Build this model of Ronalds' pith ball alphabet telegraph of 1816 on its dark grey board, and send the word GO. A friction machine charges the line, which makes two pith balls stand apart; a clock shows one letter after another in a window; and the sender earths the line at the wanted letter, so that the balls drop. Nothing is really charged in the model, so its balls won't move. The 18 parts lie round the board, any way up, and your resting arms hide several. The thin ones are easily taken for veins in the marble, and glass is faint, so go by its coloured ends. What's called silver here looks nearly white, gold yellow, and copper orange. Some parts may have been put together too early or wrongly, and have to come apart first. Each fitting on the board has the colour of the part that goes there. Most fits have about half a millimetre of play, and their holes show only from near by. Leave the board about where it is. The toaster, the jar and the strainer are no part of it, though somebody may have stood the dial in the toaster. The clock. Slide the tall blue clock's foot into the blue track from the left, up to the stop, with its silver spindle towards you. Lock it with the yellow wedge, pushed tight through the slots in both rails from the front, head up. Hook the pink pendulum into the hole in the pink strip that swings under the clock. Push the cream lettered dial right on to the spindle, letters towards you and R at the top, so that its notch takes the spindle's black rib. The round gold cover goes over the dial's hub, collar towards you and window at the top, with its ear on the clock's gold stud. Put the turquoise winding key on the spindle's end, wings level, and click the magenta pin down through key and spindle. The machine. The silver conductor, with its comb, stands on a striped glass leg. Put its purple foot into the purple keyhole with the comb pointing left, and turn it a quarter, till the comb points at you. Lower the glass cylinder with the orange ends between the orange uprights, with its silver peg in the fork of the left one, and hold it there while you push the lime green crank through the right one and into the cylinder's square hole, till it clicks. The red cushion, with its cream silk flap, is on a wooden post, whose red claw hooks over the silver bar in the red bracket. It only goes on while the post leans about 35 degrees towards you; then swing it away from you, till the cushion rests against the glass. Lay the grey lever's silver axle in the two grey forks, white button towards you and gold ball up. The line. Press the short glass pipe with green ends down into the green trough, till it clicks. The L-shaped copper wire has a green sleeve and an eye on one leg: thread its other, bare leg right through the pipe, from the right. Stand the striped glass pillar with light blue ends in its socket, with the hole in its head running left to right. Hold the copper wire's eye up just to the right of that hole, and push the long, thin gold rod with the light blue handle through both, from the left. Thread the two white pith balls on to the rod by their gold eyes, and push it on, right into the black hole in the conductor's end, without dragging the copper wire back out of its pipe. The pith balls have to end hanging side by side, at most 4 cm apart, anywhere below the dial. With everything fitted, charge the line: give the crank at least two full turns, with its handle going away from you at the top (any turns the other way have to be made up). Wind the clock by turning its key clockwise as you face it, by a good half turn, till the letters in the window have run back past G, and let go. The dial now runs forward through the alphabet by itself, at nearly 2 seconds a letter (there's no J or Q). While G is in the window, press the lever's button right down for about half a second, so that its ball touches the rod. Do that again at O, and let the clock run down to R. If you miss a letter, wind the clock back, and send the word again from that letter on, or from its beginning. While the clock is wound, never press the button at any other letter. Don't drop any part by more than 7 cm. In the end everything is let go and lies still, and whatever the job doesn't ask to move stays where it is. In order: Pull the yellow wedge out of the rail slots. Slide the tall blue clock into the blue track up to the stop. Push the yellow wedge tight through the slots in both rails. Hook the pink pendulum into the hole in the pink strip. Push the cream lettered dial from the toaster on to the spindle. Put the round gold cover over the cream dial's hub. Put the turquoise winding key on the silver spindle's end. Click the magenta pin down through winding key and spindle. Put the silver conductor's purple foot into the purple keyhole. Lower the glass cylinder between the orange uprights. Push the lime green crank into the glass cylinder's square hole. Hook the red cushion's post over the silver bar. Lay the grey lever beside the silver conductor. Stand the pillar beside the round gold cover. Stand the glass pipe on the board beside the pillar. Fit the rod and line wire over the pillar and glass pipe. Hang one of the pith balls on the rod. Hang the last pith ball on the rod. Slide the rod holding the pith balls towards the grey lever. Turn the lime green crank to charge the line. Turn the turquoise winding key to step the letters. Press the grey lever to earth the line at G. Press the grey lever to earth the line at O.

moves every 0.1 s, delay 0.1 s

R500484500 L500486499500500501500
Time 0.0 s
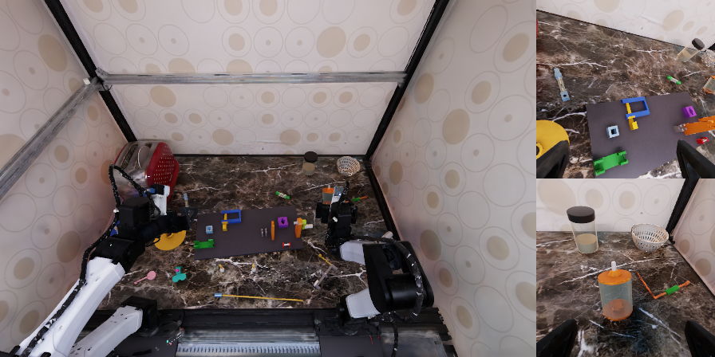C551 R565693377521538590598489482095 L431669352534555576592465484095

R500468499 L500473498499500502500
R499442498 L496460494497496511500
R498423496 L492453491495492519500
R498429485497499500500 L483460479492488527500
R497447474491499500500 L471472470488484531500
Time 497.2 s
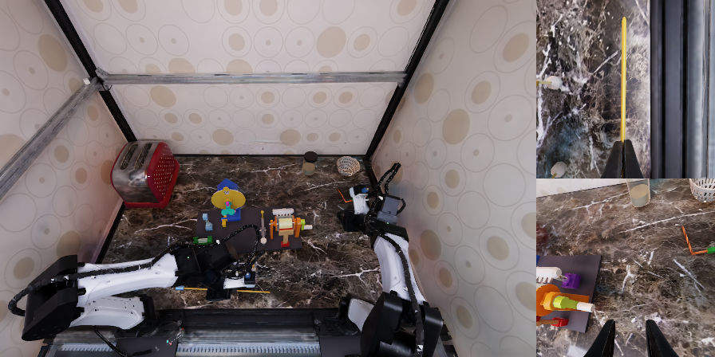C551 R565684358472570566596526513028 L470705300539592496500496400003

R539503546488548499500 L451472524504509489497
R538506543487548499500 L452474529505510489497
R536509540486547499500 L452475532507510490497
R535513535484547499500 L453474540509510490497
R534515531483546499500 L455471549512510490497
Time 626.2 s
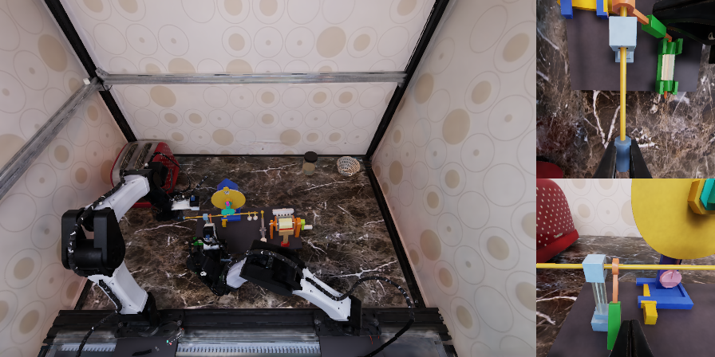C551 R450708353490515598599498510001 L419697360526597503509501400012

R544466485502502505506
R553454498503502508500
R563450512503502508507
R567451522503501507506
R561458532503500506500
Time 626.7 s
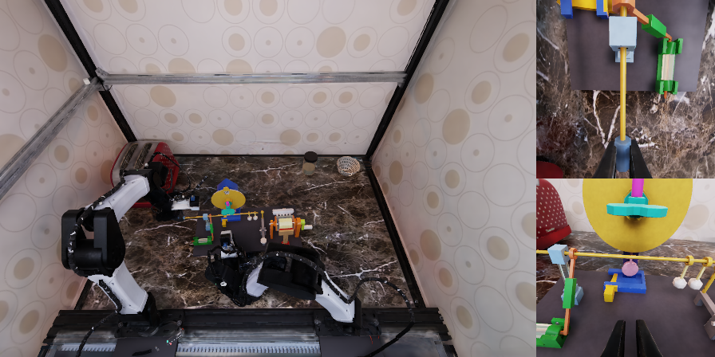C551 R468702347489516598599495511011 L419697360526597503509501400012

R551464536503499505500
R533474536503499504500
R522482535502499503500
R510486523502499503500
R504487511502498502500
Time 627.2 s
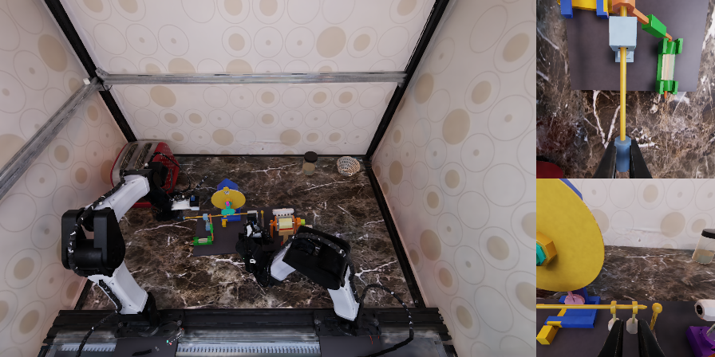C551 R487695361494516598600498507012 L419697360526597503509501400012

R500486504503498503500
R499486502503498503500
R500486502503499503500
R501486502503499503500
R502487502503500503500
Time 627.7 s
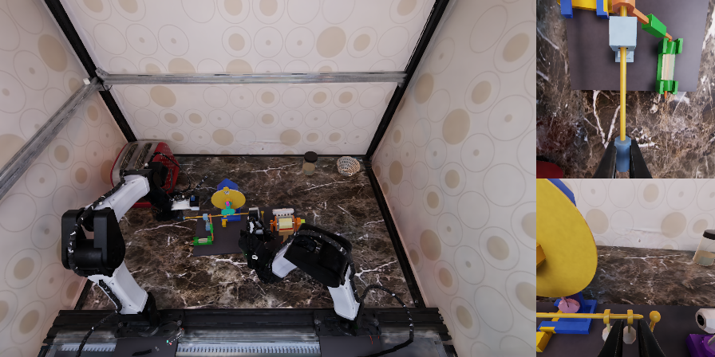C551 R487695363492516598600497508012 L419697360525597503509501400012

R502489501502500503500
R502493500
R502498500
R502502500
R502504500
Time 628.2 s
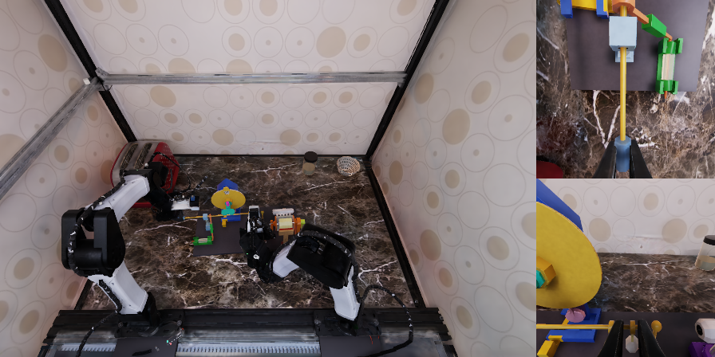C551 R486691363491513599600501509012 L419697360525597503509501400012

R502503500
R502502500
R501502500
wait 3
R500502504
R500503508
R500504511
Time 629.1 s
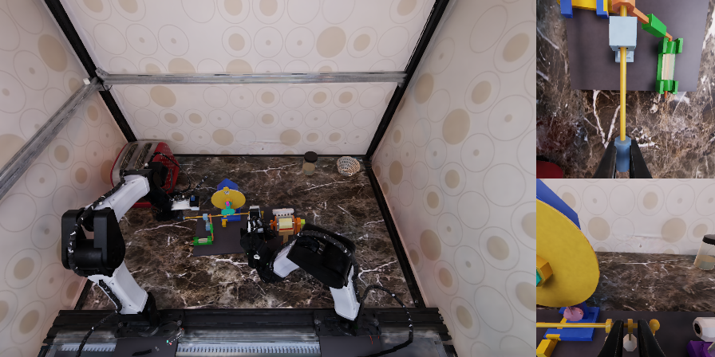C551 R487691364491514599600500509012 L419697360525597503509501400012

R498504511
R495504510
R494506509
R494507510
R495508510
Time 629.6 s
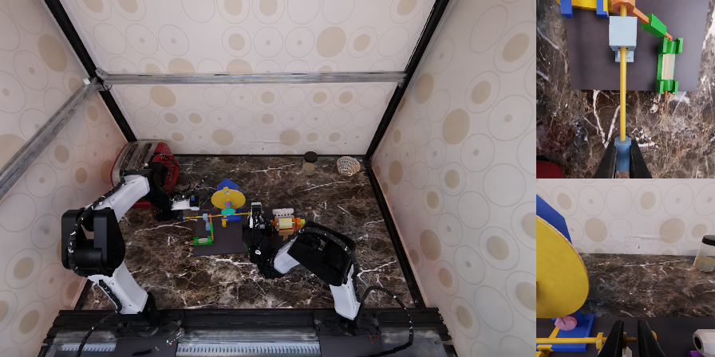C551 R488691367492514599600501508012 L419697360525597503509501400012

R495506508
R494505505
R494504503
R494504502
R495505502
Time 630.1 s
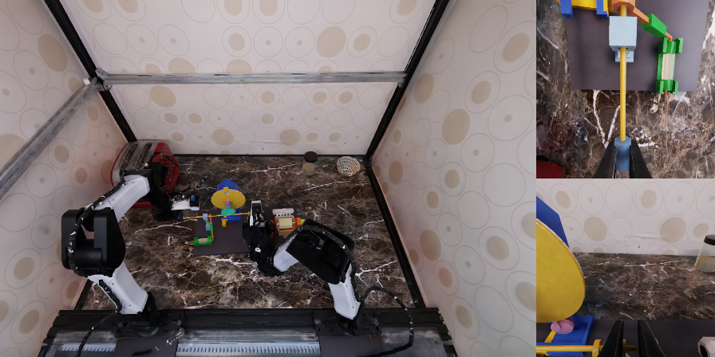C551 R488692369492514599600501508012 L419697360525597503509501400012

R495505502
R496504501
R498504500
R499504500
hold
